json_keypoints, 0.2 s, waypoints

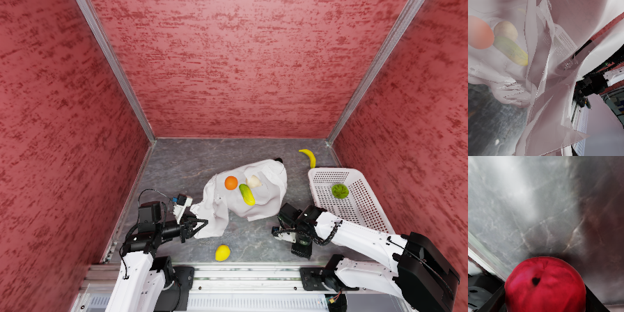R 105 -217 31, -11 -15 -98, 94 -34 -5, 59. L 160 165 161, 33 -90 -28, -62 -43 65, 15. Camera -51 57 799, 63 0 -77, 0 -100 1
{"right": {"points": [117.9, -199.1, 149.4, 68.3, -203.7, 33.4, 142.1, -230.3, 29.5]}, "left": {"points": [120.5, 272.9, 194.6, 148.7, 157.1, 171.9, 170.4, 172.2, 149.1]}}

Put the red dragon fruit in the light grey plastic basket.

{"right": {"points": [120.0, -199.1, 191.0, 73.6, -202.3, 74.3, 143.4, -228.8, 71.2]}, "left": {"points": [120.5, 272.9, 194.6, 153.3, 160.3, 167.0, 165.7, 169.0, 154.0]}}
